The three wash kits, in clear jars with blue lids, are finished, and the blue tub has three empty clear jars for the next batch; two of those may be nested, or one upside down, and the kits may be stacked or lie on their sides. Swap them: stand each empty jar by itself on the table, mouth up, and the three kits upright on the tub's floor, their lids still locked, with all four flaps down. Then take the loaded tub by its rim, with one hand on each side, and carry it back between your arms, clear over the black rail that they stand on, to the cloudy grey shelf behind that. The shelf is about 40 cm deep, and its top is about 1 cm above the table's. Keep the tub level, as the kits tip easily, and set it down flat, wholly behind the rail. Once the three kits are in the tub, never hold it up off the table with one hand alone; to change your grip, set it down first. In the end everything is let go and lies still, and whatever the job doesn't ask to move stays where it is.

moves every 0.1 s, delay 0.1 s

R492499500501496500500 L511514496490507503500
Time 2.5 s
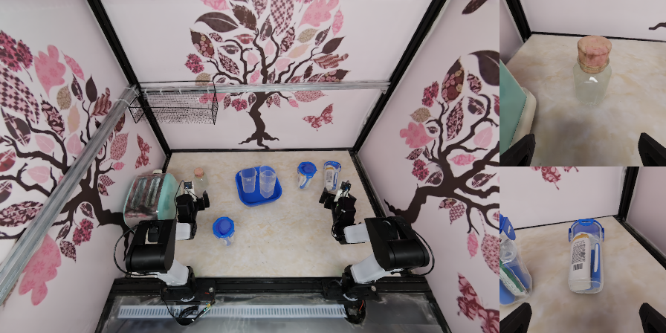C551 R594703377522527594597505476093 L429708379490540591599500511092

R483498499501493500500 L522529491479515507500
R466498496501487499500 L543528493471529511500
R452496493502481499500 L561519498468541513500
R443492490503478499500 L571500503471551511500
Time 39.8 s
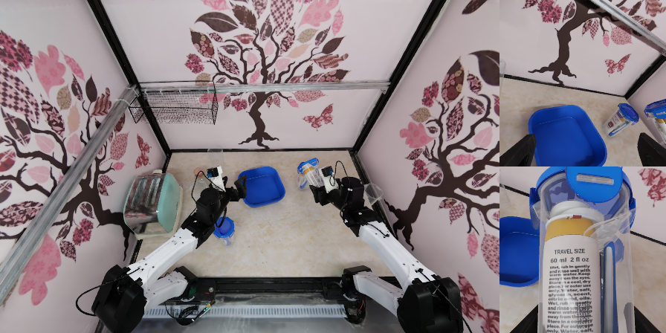C551 R562676368467543584591489541067 L483659364542511590582454468091

R422429465534477511490 L536471436496536481500
R427428466532478512490 L542472448497534483500
R432427468530479514490 L545472458497532485500
R450435476525484513490 L538477473498523489500
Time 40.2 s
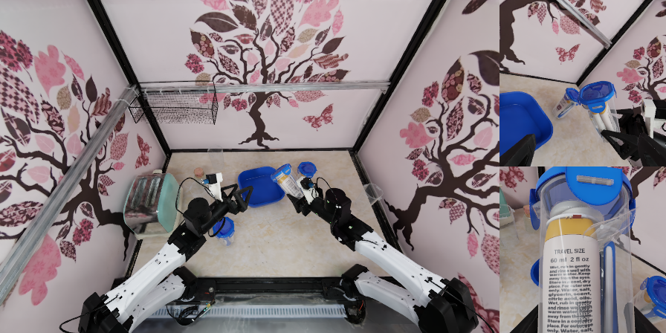C551 R535668355441526576575483564067 L493650347569503572558439446091

R465444484520489512490 L529477485501515492500
R482449493516495511490 L516480491503508494500
R492448498515498512490 L506482493504505495500
R496446499515499513490 L501480494506503495500
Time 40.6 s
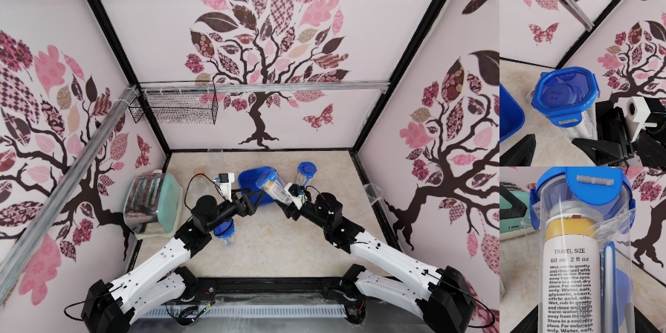C551 R525666350431522569566480572067 L502650343579504561547433443091

R497446499515499513490 L500480494506503496500
R497446499515499513490 L499481495506502496500
R497447499515499513490 L499482495505502496500
R497450499514499512490 L499484496505502497500
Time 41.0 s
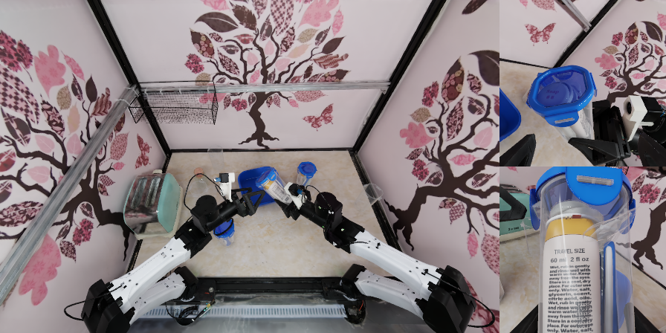C551 R524664351431520569566479572067 L503648343580502560545433441091

R499458498512500511490 L499488496504501498500
R500470497509500508490 L499493498
R500481498506500505490
R500491500503500503490
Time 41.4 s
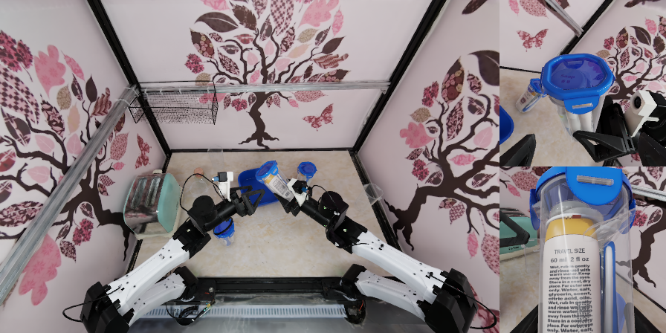C551 R523654350429507570567478571067 L503644341581497559542434438091

R500498501 L500502500
R500502501 L500502500
R500504501 L500502501
R500505501 L500502501
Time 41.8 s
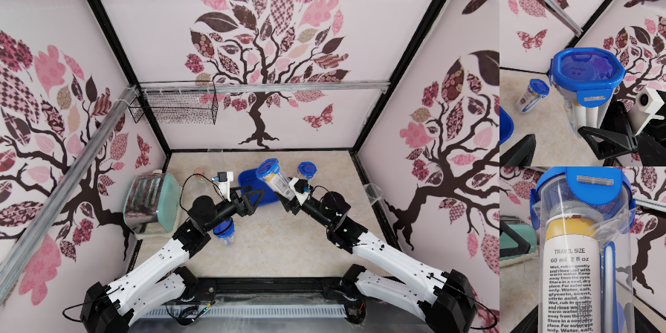C551 R523651350429504570568477570067 L503644341581497559542434438091

R500505501 L500502501
R500505501 L500502501
R500505501 L500502501
R500505501 L500502500
R500505501 L500502500
R500505501 L500502500
R500504501 L499506505496495502500
R500504500 L499510510494490505500
R500503500 L505504512493486506500
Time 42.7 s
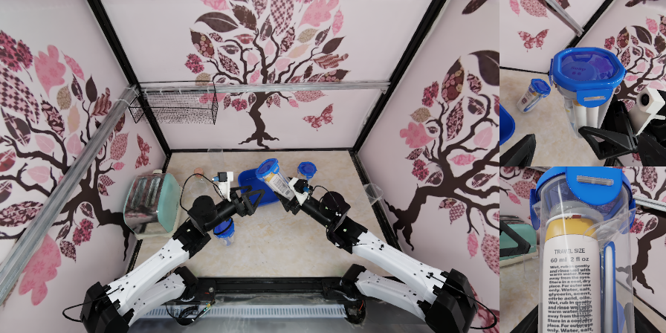C551 R523652350429504570568477570067 L503644342580498560544434439091

R500503499 L512500513493485506500
R500503500 L520495516495489504500
R500503499 L523494519497492502500
R500503500 L524500524498495500500
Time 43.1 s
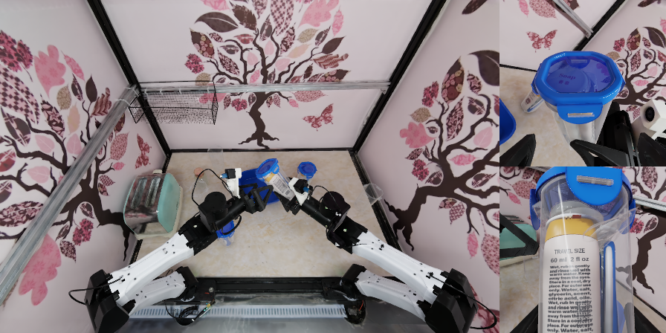C551 R523652350429504570568477570067 L509642344576504565551434445091

R500503499 L525502524499497500500
R500503499 L521502521
R500503499 L518499519500498498500
R500503500 L511496513501498497500
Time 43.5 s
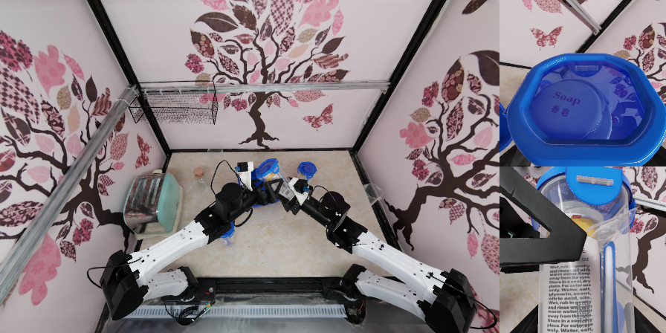C551 R523652350429504570568477570067 L517645351574509567555434448091

R500503500 L507495509500498498500
R500502500 L503496505
L501496504
L501499503
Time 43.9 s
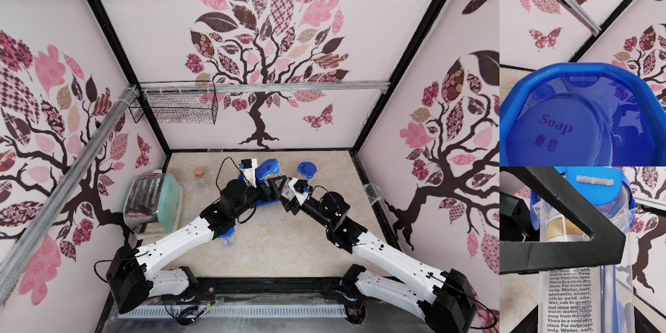C551 R523652350429504570568477570067 L520644353574508567555434448091

L501501503
L501501503
L500500502
hold
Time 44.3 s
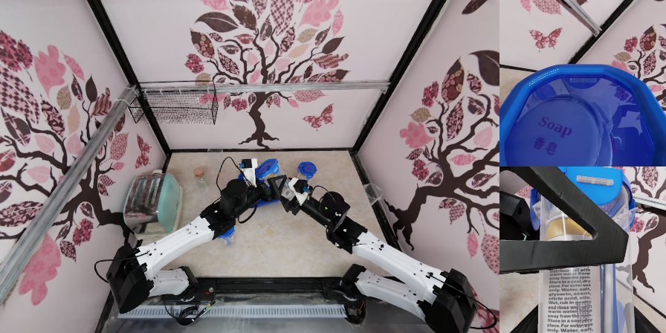C551 R523652350429505570568478570067 L520644354573509568555434449091

hold
L501498500
hold
hold
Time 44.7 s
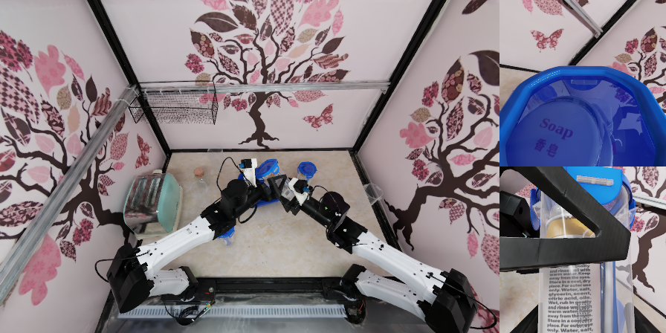C551 R523652350429505570568478570067 L520644354573508568555433450091

hold
hold
hold
hold
L500500500501501500460
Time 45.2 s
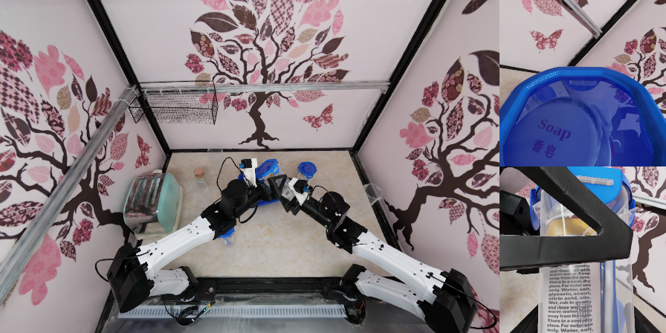C551 R523652350429505570568478570067 L520644354573508568555433449091

L500500500501500500460
L500500500500501500460
L501500499501501500460
L501500499501501500460
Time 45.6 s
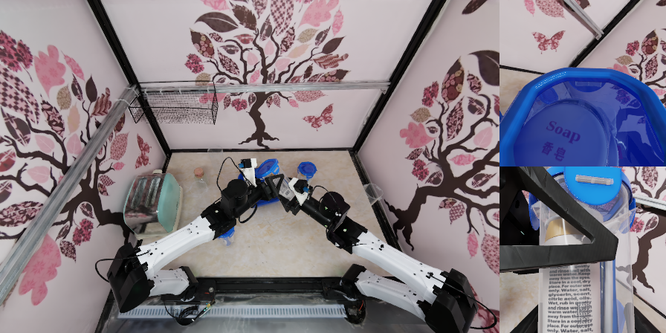C551 R523652350429504570568478570067 L519644355572508569556433450069

L501500499501501500460
hold
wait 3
R500501500500500499526
R500501500500500499526
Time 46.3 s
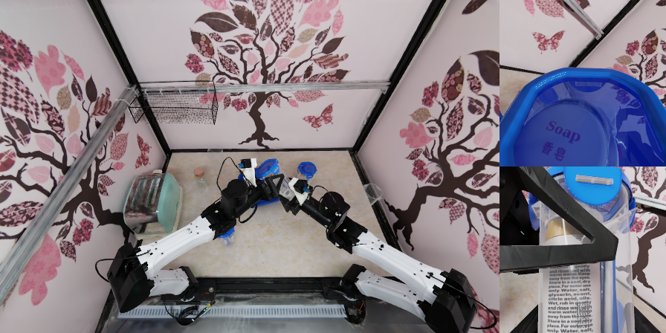C551 R523652350429504570568478570067 L519644355572508569556433450069

R500501500500500499523
R500504500 L498495500
R500505500 L497490500501499497490
R500505500 L497490500501499497490
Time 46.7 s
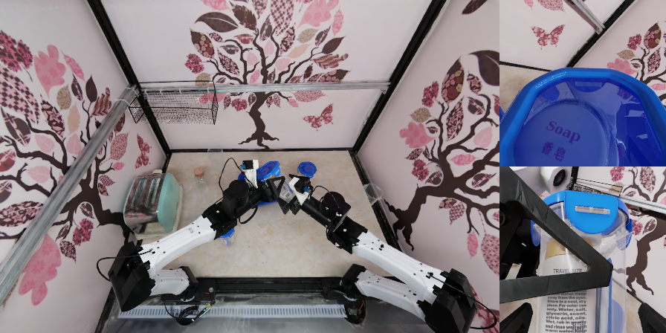C551 R523651350429503570568477570091 L521646354573510568556434449069

R503509496497500497500 L499491504505501499490
R507513492495500496500 L501493507508503502490
R515514484495500495500 L502503518512504507490
R521517478494499495500 L502514532515504511490
R527523474492500495500 L501527542515504515490
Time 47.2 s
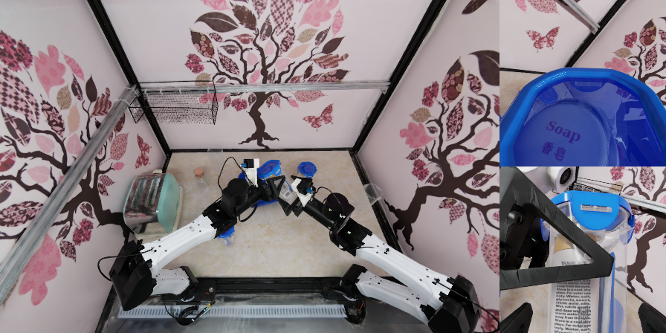C551 R526650347429503570568478570091 L521647356575508566556440444069

R529531473490501494500 L501531545515504517490
R525536474485502495500 L501528544515505517490
R520537475482503498500 L503523544516506516490
R499539479480503501500 L503517546517506514490
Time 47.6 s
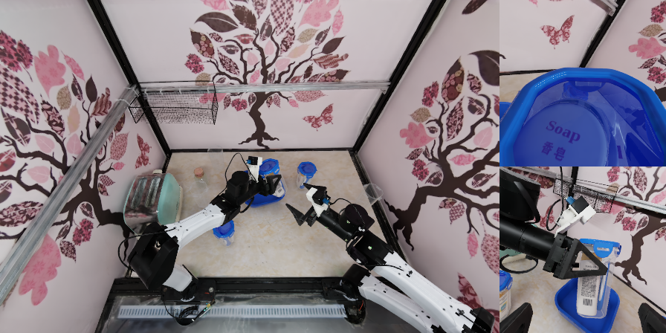C551 R535649338430504571569479570091 L520663371573518565566457438069

R480542482480503504500 L503515547518506513490
R457547486482501505500 L502517547517506513490
R447550493484502504500 L502519547516507514490
R441550495487503504500 L502521547515507514490
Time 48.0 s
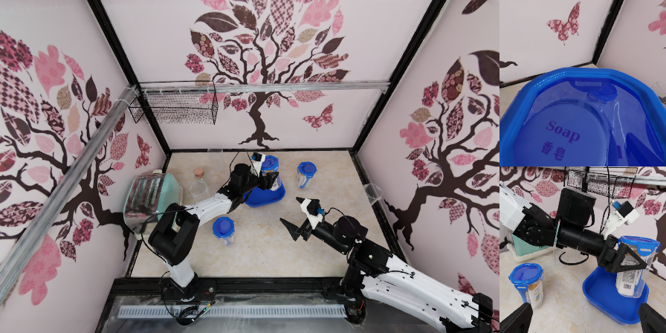C551 R525658329425513564564493576091 L520675386573523564568474431069

R439545493490503505500 L501523548514507514490
R440545491493503505500 L501523546513506513490
R441546489494503504500 L500524545512506512490
R445547488495503502500 L499517536509504508490
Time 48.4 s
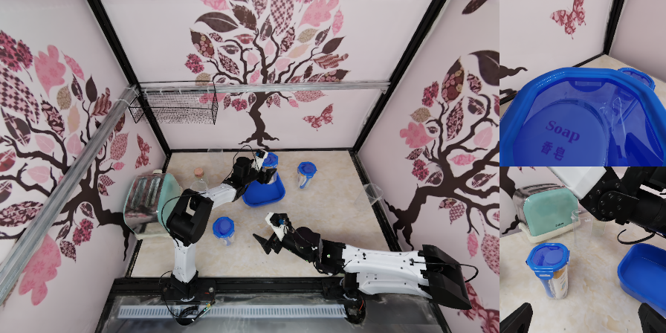C551 R503680324424527559561499580091 L520686401573527563567491426069

R447546487495502500500 L499511528506503505490
R459532490497502500500 L499503516504502502490
R470525492498501499500 L501496509
R486512497 L501494505
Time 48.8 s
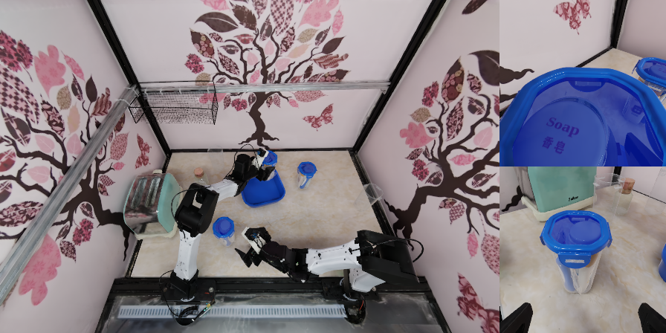C551 R487699318425537555559498581091 L519691408572528563566499425068

R495505500 L501494505
R500501501500503502500 L500494506
R500501501 L500495506
R500502501 L499497505
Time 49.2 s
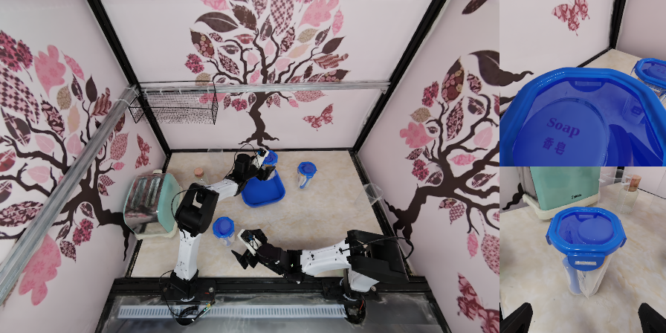C551 R484700318425537555559498581091 L520690409573527563565500424068

R501504501 L499501503
R501504501 L499504501
R501503500 L500503500
R501502500
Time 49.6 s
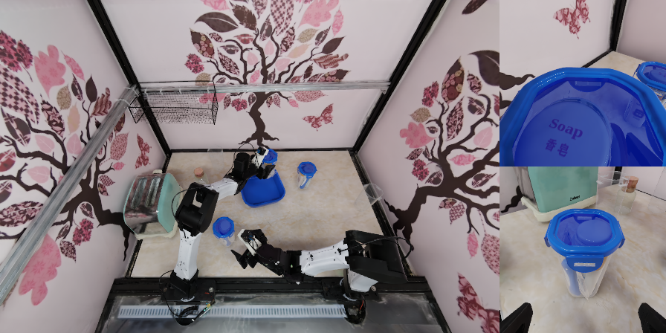C551 R484700318425536556560499580091 L520690410573526563565500424068

R501502500
R501502500
R501502500
R501502500
R497502501500498500500 L500501500501499499490
R493502503 L501501501502499498490
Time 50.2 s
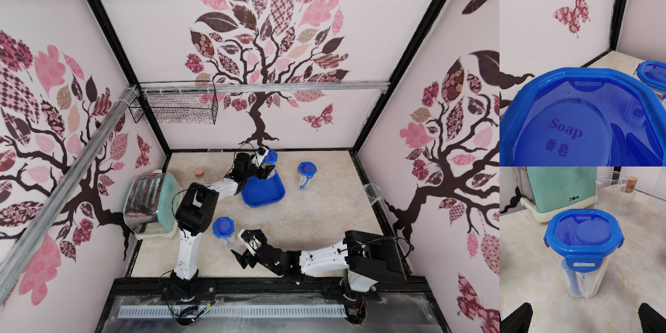C551 R484700318426536557560499580091 L520690410573527563565500424068

R485505508500497500500 L501510501503499498490
R478505513500496501500 L501519500503499498490
R472505519501497502500 L501530499
R472506520501497501500 L500538497500499500490
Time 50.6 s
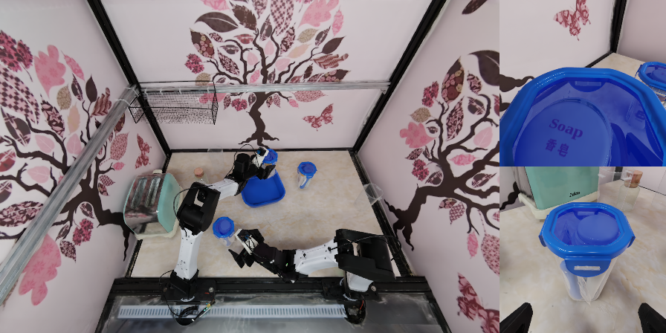C551 R480704321426537556560500580091 L520691411574524563565501424068

R472506518501497501500 L499538496499499500490
R473506517501497500500 L499534495498499500490
R477504515501497500500 L499526495
R481504513 L499520495500499500490
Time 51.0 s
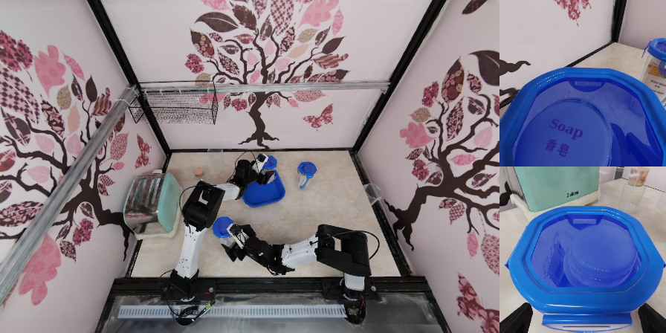C551 R472708327426537556560500580091 L520702411573527563565500424068

R487502510 L499515495
R491501507502498500500 L499514495499499500490
R494499505 L499512495
R495497503 L499511495
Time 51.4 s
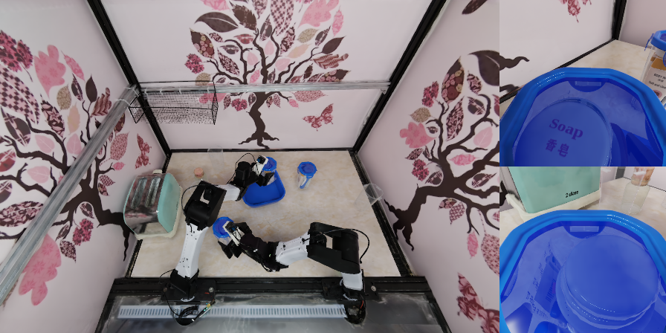C551 R469710329426537556560500580091 L520705411573526563565500424068

R496496503 L499510495
R496496503 L499510495
R497497503 L499510495
R497497502 L499510495
R497497502 L499509496
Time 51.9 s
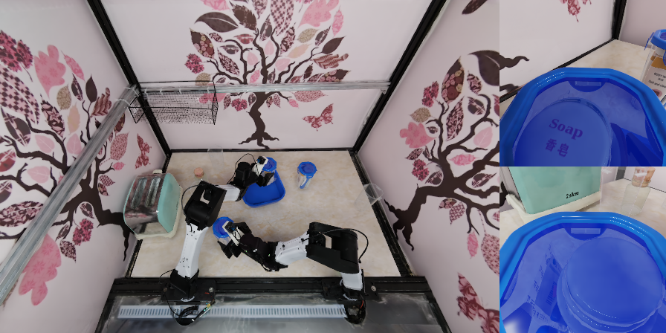C551 R468709330426537556560500580091 L520706410573526563565500424068

R498499501 L499506498
L499503499
L499503499
L499504500
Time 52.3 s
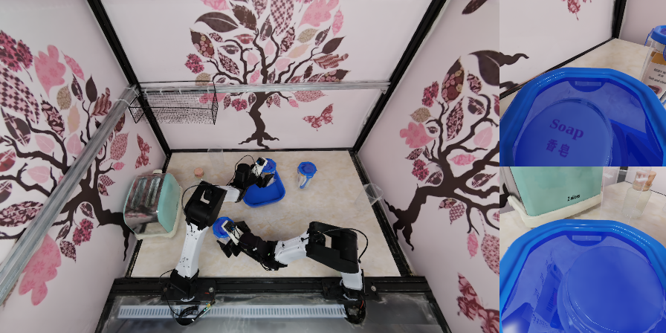C551 R468709330425536555559499581091 L519707410573526563565500424068

L499503500
L500503500
L500503499
L500503499
L500503499
L500503499
L500503499
R501500500499500500460 L500503499499500501517
R501500500499500500460 L500503499499500501517
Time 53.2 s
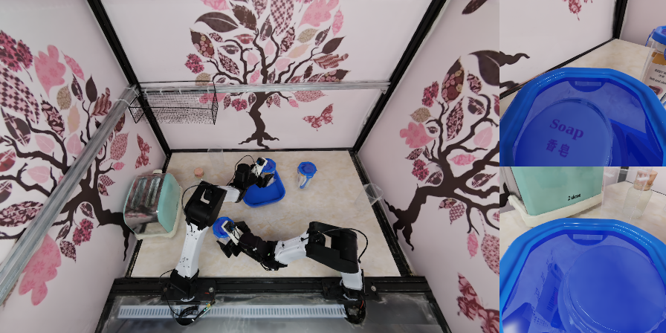C551 R468709330425536555559499581082 L519707410573526563566500424069

R501500500499500500460 L500503499499500501515
R500500500500500500460 L500505499
R500500500500500500460 L500505498
R501500500500500500460 L500505498
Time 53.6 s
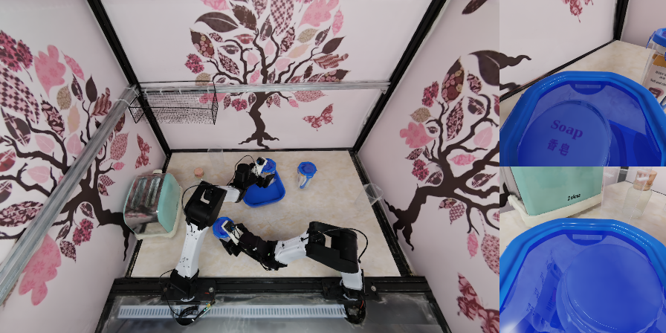C551 R468709330425536555559499581068 L519706410573525564566500425084

L498503496498501501500
L496501494499501500500
L490498488
L484492485
L481482483502502499500
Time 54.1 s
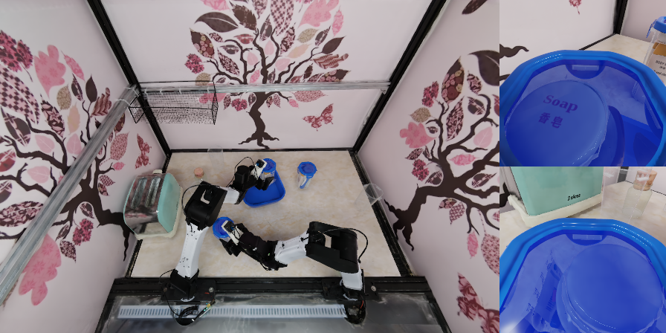C551 R468709330425536555559499581068 L518711407572529563566499425084

L480469484505502497500
L478468484505502498500
L477474482504503499500
L474483480499504501500
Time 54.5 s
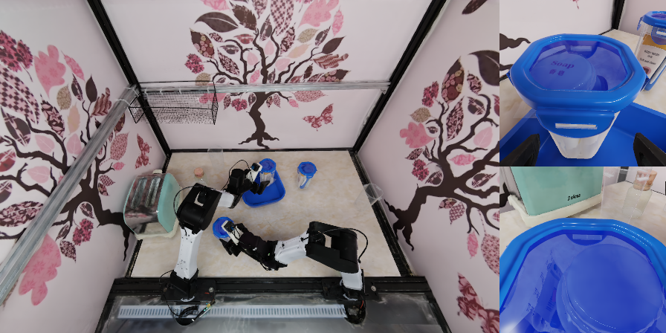C551 R468709330425536555559499581068 L511708401572531562566498425084

L469490478495504503500
R503501499499500496490 L459491479490505505500
R506501499498501493490 L452491479486505507500
R512487506497503492490 L446487484484505506500
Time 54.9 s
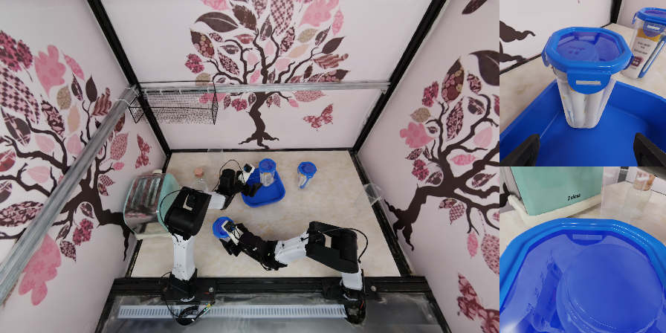C551 R468709330425536555559499581068 L501706396572536560565496424084

R516474513497505490490 L444487486482505505500
R521456532498510493490 L445485493482505502500
R521438548500515498490 L447481500483505499500
R519426564503519505490 L449476504485505497500
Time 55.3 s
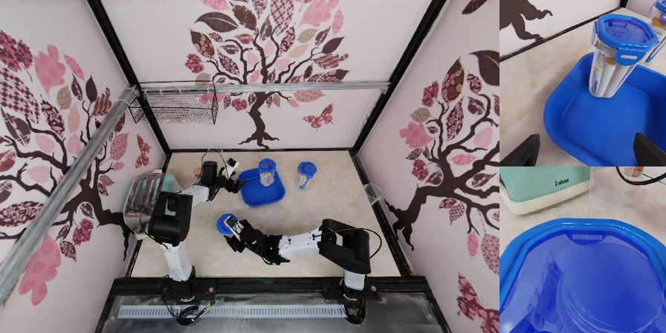C551 R474707335433548557562495578068 L481701397569548555566489426084

R517419573506521510490 L450475505485504495500
R518428580507523512490 L452477506487503494500
R520438583508523511490 L454484507488502493500
R520455584508523511490 L463490505491502494500
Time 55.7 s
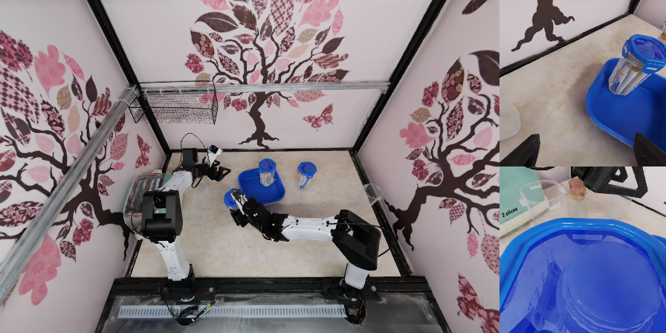C551 R482692358445546570577495564068 L463690405569550553568483429084

R519471585508522509490 L473490505494502494500
R518491580506519507490 L487492501497502496500
R517499576506517507490 L496493500499502496500
R511494559507513507490 L500496497499503497500
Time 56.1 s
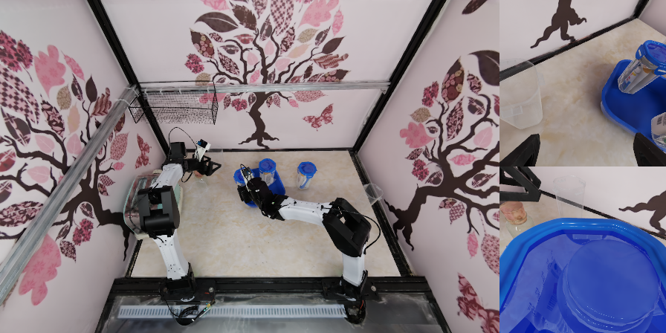C551 R490693384460544580589495546068 L453687409569550553569479431084

R505487544508510507490 L501496497499502497500
R498480525508506507490 L500496498500502497500
R492469516509504508490 L500496498500502497500
R489461512510503509490 L500497498499502497500
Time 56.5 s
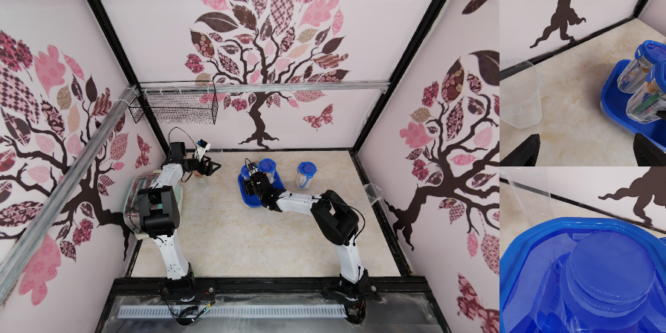C551 R496701395469547582592494538068 L453687408569550552569479430084

R489459511510503509490 L500497498500502497500
R490461511510503509490 L500497498500502497500
R491463510509503508490 L499498499
R491467508509502508490
